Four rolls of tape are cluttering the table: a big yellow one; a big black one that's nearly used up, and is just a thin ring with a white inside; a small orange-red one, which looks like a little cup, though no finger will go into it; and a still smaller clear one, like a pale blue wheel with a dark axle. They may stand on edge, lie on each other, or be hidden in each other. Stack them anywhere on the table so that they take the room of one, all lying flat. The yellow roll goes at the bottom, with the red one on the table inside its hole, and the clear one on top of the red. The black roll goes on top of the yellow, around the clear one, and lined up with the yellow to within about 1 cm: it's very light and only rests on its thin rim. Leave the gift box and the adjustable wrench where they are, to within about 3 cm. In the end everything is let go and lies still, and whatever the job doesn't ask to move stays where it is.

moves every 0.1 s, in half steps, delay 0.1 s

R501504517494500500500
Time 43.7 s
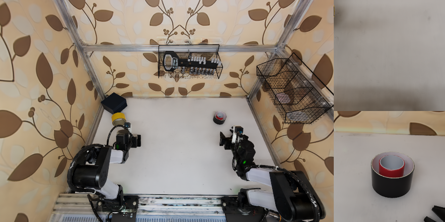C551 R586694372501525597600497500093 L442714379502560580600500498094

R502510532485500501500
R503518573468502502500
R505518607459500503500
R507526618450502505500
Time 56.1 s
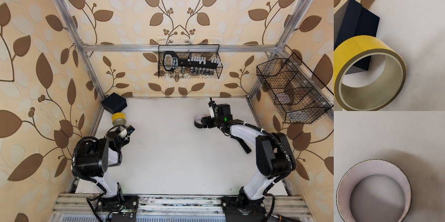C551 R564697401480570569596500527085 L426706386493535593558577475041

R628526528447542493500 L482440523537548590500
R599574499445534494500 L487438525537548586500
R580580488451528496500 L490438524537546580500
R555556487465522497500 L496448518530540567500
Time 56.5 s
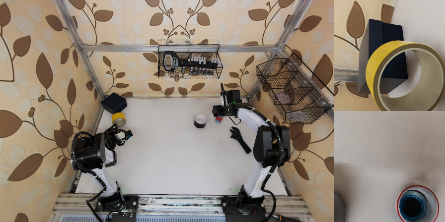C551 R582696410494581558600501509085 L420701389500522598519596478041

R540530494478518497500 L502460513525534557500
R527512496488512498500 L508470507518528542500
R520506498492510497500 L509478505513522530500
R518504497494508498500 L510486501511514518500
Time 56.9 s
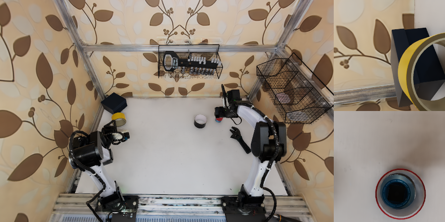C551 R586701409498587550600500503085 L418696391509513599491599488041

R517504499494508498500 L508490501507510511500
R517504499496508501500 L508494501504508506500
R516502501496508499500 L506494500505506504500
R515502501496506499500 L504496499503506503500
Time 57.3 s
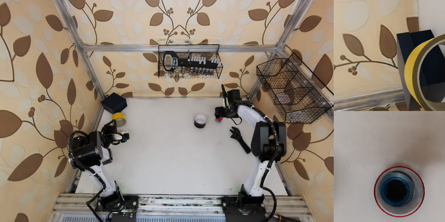C551 R586701409499587549600500502085 L418695391512512599485598490041

R508504501 L502496501
R503504499
hold
hold
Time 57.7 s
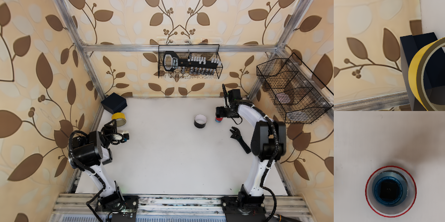C551 R588701409500588547600500500085 L419695391514510598484598492041

hold
hold
R501516511
R502532520
R502554532
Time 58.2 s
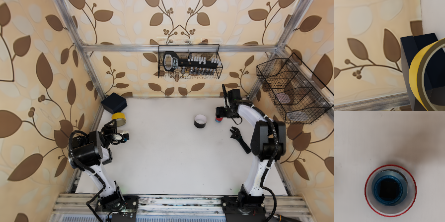C551 R588703409500589546600500500085 L419695391515510598484598492041

R503564543
R501556549508500501500
R501546549510500501500
R500524544513500500500
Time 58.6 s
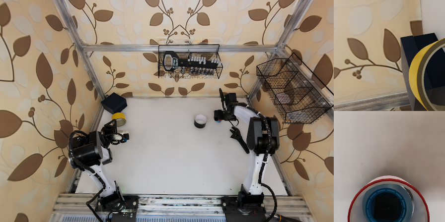C551 R588715412500590543600500500085 L419695391515510598484598492041

R499510540513500500500
R499498529511500499500
R499492523510500501500
R499492516508498501500
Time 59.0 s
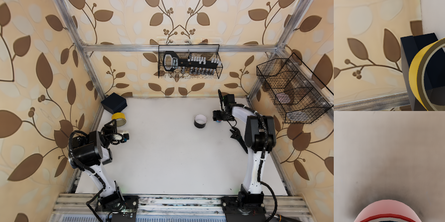C551 R588719415500590544600500499085 L419695391515510598484598492041

R499492515506498500500
R500494513506500500500
R500494513506500500500
R499496508
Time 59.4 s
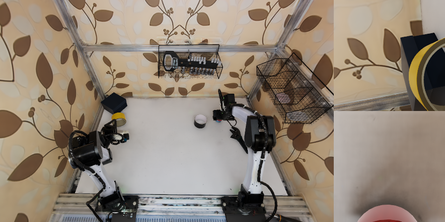C551 R588718417500589546600500499085 L419695391515510598484598492041

R498498506
hold
hold
hold
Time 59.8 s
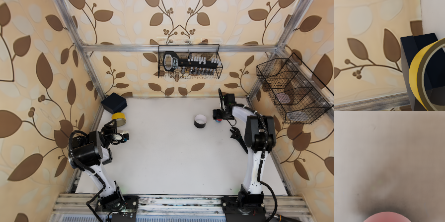C551 R588718418500588548600500499085 L419695391515510598484598492041

R499504497
R499504497
R499504496
R499504496
R499504497
R499504497
R499504496
R499504497
R499504496
R499504497
R501504496
R501502496
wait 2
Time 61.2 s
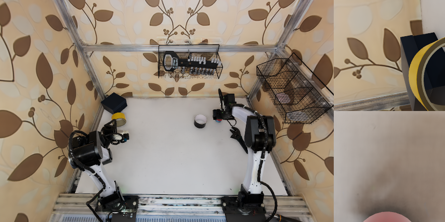C551 R588718418500588548600500499085 L419695391514510598484598492041

hold
hold
R500500500500500500460
R500500500500500500460
R500500500500500500460
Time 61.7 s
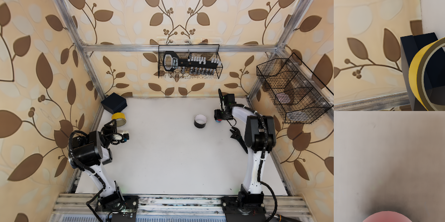C551 R588718417500588548600500499057 L419695391514510598484598492041

R500500500500498500460
R500498500500500500460
R500500500500500500460
R500500500500500500460
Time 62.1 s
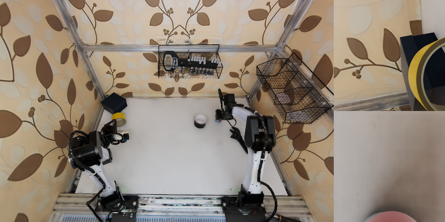C551 R588718417500588548600500499048 L419695391514511598484598492041

R500480500
R500460500
R489432494500496500490
R480402489500494500490
R437392467504482499490
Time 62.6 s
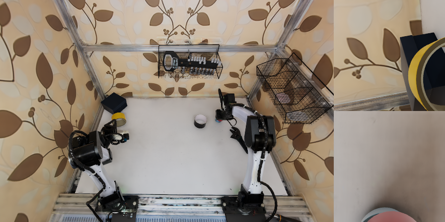C551 R588717416500589545600500499048 L419695391514511598484598492041

R397384447508470501490
R356400425510460501490
R340430411506454502490
R342466404502454501490 L503502516500502500500
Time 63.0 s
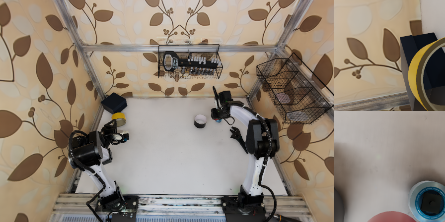C551 R573705409495588546599499512048 L419695391514511598484598492041

R349482408501454503490 L506502532500504500500
R351484410505454504490 L510508554500508500500
R348476418509454505490 L516512566501512498500
R348480424513456506490 L522524562499512497500
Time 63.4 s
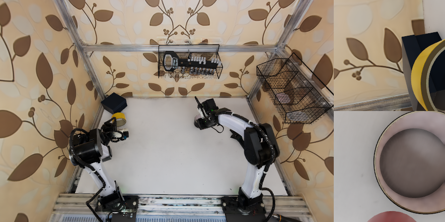C551 R549708391485591539593500536048 L418695397516510598483598493041

R347488426512456508490 L523532552499510497500
R364502434512462508490 L521536539499506497500
R378512443510466508490 L518536533
R418528469510478508490 L514520528
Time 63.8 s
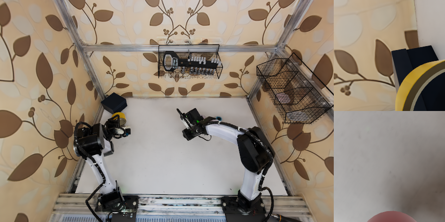C551 R524711376474590536581499559048 L420703406520513597484598490041

R451548488508488507490 L511506523506502500500
R478556501504496506490 L510492516508502501500
R487548506 L510486509508502501500
R485526512506498506490 L509486505506502500500
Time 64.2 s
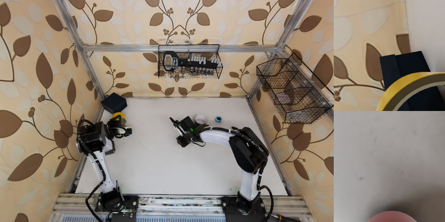C551 R519721373473590534577499563048 L420705408520513597484598490041

R485512512506498506490 L509488503506502500500
R486504510506498506490 L509488503
R489502507 L511488504506502500500
R492502504 L509490503
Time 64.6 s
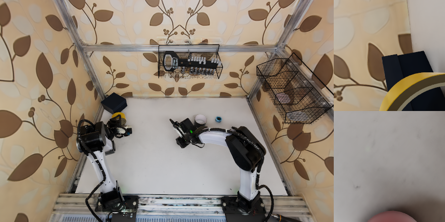C551 R518722374471588537577499563048 L421705408520512597484598491041

R495502503 L506494502
R496502501
R496502499
R496502499
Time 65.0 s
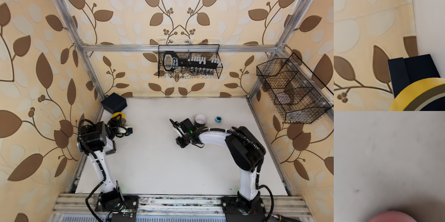C551 R518722374470588537577499563048 L422704409521510597484598493041

hold
hold
hold
hold
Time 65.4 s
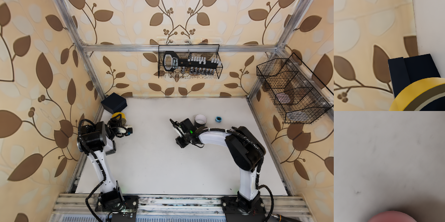C551 R518722375469587538577500563048 L422704409521510597484598493041

R501502498498500499525 L500502500500500500460
R501502498498500499525 L500500500500500500460
R501502498498500499522 L500500500500500500484
L500500500499500502491
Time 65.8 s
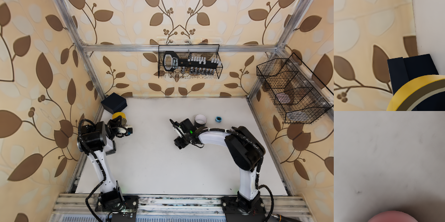C551 R517723374469588537577500564071 L422704409520510597484599493010

R500496500 L500500500499500502491
L500500500500500500491
R503478497 L500480500
R509460492 L500462500
R513430487 L510434495494500494491
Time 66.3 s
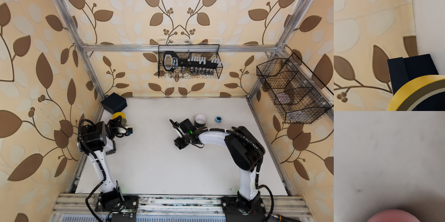C551 R518724374470588536577500564072 L422704409520510597484598493010

R515398486 L523408489488500485491
R529378501505506504508 L556408472475502467491
R546376515505512504508 L582434457461504451491
R585396547499524502505 L601478443443502437491
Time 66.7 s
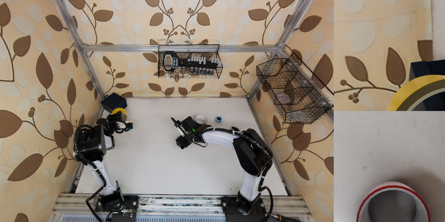C551 R521714371471589535578500563077 L426690407522513597492599488010

R622416566494534498500 L605506438430500431491
R645440578491540497500 L605522432422494430491
R647452576491542495500 L604524429420490431491
R644470575489540496500 L604522427418484437491
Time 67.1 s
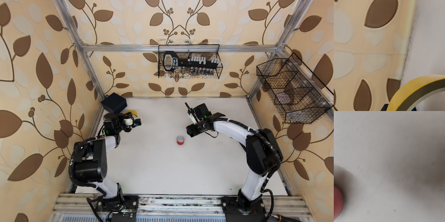C551 R540703384479590539589501546080 L445686399533532589521589460010

R640486574487538496500 L605514430418480441491
R642504574485538495500 L608508428418472448491
R641512572485538495500 L609508426416468453491
R626514565487534496500 L611514421415460463491
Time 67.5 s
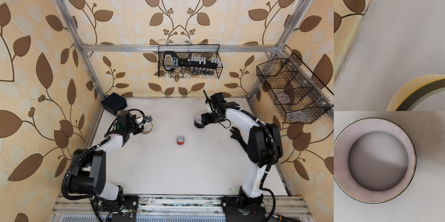C551 R564702398489592538597502523080 L466689389541555573544558432010

R611516558489532496500 L610520416413456471491
R589516544491526495500 L600530420420452482491
R573516535491522495500 L588546426423452489491
R551508523493518496500 L561554436434454497491
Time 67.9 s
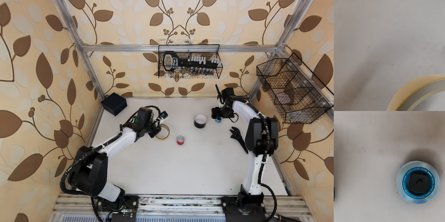C551 R582706408496594534600502507080 L488690378541573554560523423010

R537502516495514496500 L545546447445458501491
R523496506497510497500 L525526464461466502491
R514492503499506497500 L515512475474476502491
R510490501499506497500 L501502484485484501491
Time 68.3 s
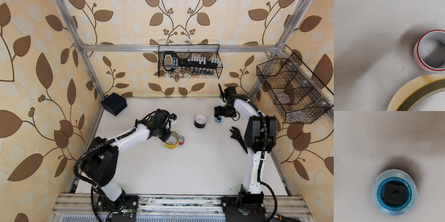C551 R586708411498595532600501502080 L498697371534586539572503431010

R510490501 L495500490491490501491
R509490503 L494498492496494501491
R509492503 L496496494
R509492503 L496496494
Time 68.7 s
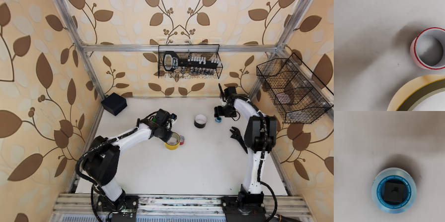C551 R587707411499595531600501501080 L498698370532587537576500435010

R508496501 L496496494
R504500499 L497496495
L497494497
L499494497
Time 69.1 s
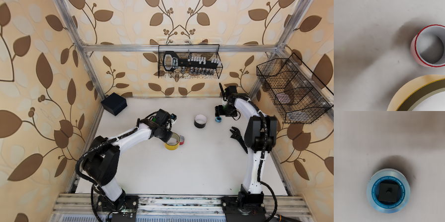C551 R588707411500595531600500499080 L498698369531588536576500435010

L500492500
L502492501
L502492501
L502492501
L501492503
L501492503
L501492503
L502494501
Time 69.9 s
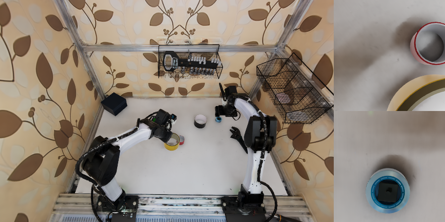C551 R588707411500595531600500499080 L498698369531588536576500435010

L500496500
L500498500
hold
hold
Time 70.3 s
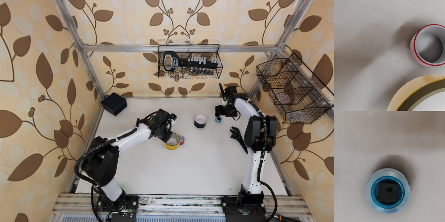C551 R588707411500595531600500499080 L498697369531588537576500435010

hold
L513502513
L524502523
R500518506 L544506540
R498534512 L553522549
R498558520 L553536549492498506491
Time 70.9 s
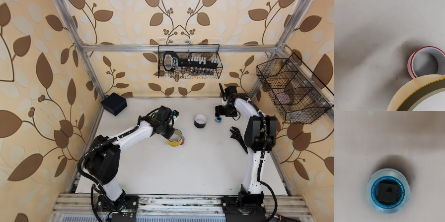C551 R588707411500595531600500499080 L503693374534585540575501434010

R498578525 L550540546491498508491
R499580523 L535550535492498506491
R499574521 L523564525492498506491
R499556515 L510582509492496506491
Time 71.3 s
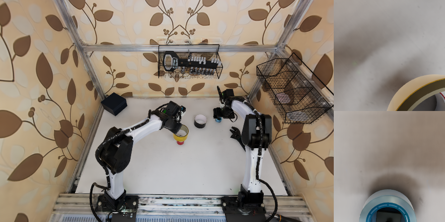C551 R588717415500595531600500499080 L511695382533586539575501434010

R501544511 L506588508492496504491
R501530503 L504588506
R501522498 L499594502
R500518494 L498592499
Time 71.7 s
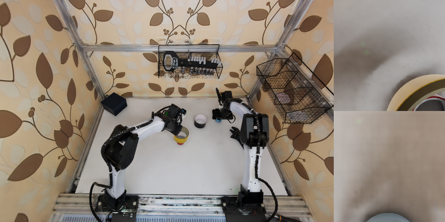C551 R588721417500595532600500499080 L512703383532587538575501434010

R499518491 L498586499
R501518492 L499572502
R499520489 L499560502
R501516492 L498550499
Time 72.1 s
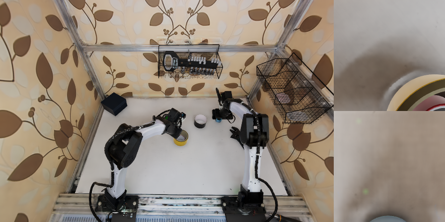C551 R588722417500595532600500499080 L513711383532587538575501434010

R500512494 L495546496
R501504498 L494546494495498503491
L494546494494498504491
L492544493494498504491
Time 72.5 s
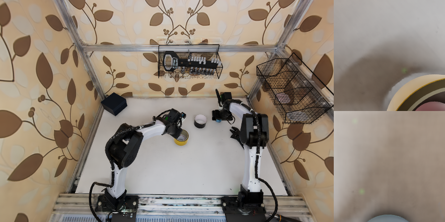C551 R588724416500595531600500499080 L513711383533586539575501434010

L494544494492498504491
L492540491492498504491
L494526494
L496514494
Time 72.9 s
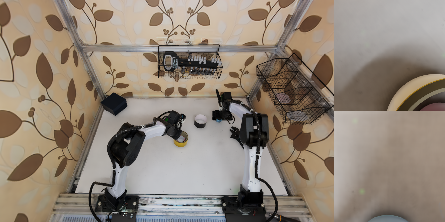C551 R588724416500595531600500499080 L513715383532587538576501435010

L496514494
L494514494
L494512494
L494512494
L494512494
L494512494
L496512494
L496512492
R500500500500500500460 L496512492497502503514
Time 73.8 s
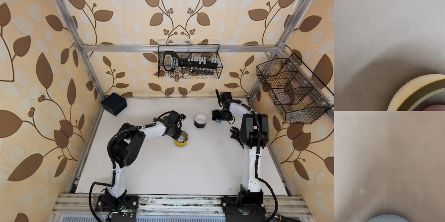C551 R588724416500595531600500499080 L513715383532587538576500435010

R500500500500500500460 L496512494497500503512
R500500500500500500460 L494510494497500503510
R500500500500500500460 L498494499
R500500500500500500460 L497488501
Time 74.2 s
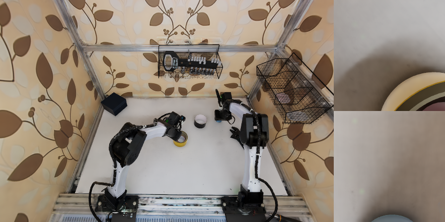C551 R588724416500595531600500499044 L512718382531588536576500435022

R500500500500500500460 L497488501
L497488501
R500480500 L499468502
R500462500 L497448501
R486430491500496500490 L494418500
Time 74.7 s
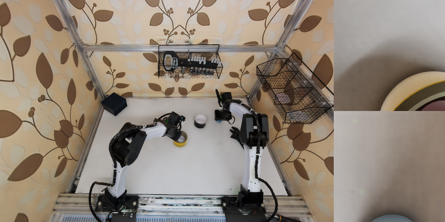C551 R588724416500595531600500499044 L512718382530589535576500435022

R473400485502492501490 L491386501506498496500
R432382463504480499490 L456380492511490493500
R392366443508468501490 L421390478513484492500
R358370421512456502490 L374420460511476493500
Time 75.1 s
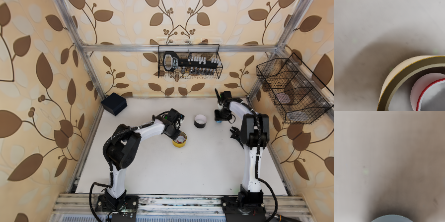C551 R584718412500596527600500503044 L507709378528590534577500436022

R346394407508450501490 L349448452506470494500
R348424399506450502490 L359460455506470494500
R352444400503452503490 L377460464508472494500
R354454399503452503490 L410460474511478493500
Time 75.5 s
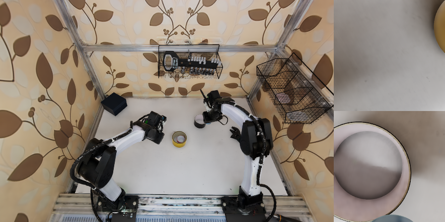C551 R559705398493596529596499527044 L482703368522590538586501448022

R353454403505454504490 L427464480511484493500
R365462411504456506490 L451472490510490495500
R377468419504460506490 L470478496508494496500
R406476435504468506490 L491480503508498496500
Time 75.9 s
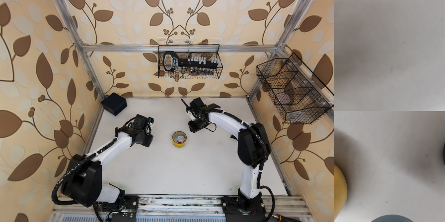C551 R536704382487596525586499551044 L469700363518589541591501458022

R422480449506474506490 L499482508508502496500
R446476467506482506490 L503480511508502494500
R458470480508488509490 L504478512510502495500
R473466493508492509490 L506478513510502495500
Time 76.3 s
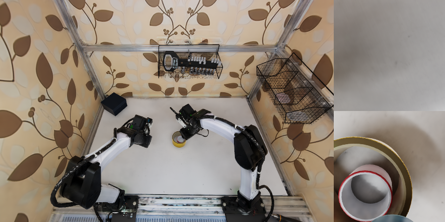C551 R525706374484596521579499561044 L468700363517590540591501459022

R482466498508496509490 L506478513510502495500
R487468500508496509490 L507482511510502495500
R487468500508496509490 L507486511508502496500
R487468500508496507490 L507490511506502496500
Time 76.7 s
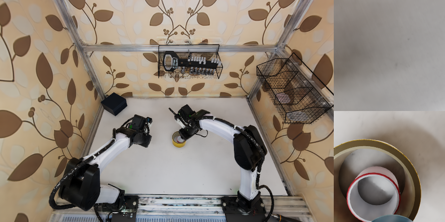C551 R524706373484596522578499562044 L468698363518589542591501458022

R487466500508496507490 L504494508
R487468500506496506490 L502496507
R490476499504496506490 L501498504
R494486500
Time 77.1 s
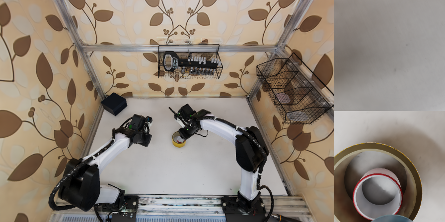C551 R523703373482595524578499563044 L468698364520588544591500458022

R497496501
R497498503
hold
R499498504
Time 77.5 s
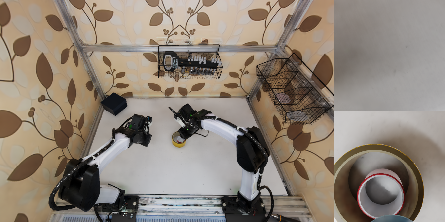C551 R522702373480595524577500564044 L469697364520587544591500458022

hold
hold
hold
hold
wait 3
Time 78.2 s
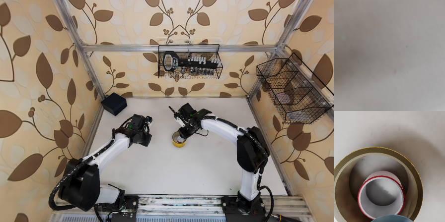C551 R522702373480595524577500564044 L469697364520587544591500458022

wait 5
R486504504
R470506509
R463526511
R465552505
R484574497493504496490
